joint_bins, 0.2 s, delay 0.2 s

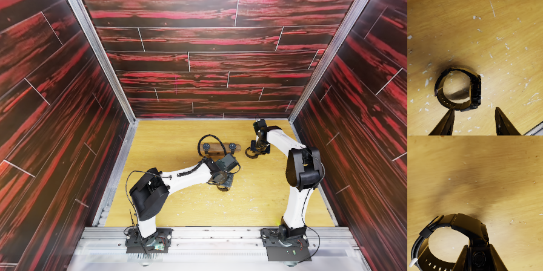R joints 8 117 89 -53 5 21, 421 -254 62, 17 -7 -98, -23 -97 3, 19. L joints -57 104 76 -38 1 -35, 234 -52 94, 21 -33 -92, -39 -89 23, 47. Camera -107 56 889, 62 0 -78, 0 -100 0

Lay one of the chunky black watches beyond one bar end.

127 128 122 134 128 128 0 128 128 128 128 128 128 122
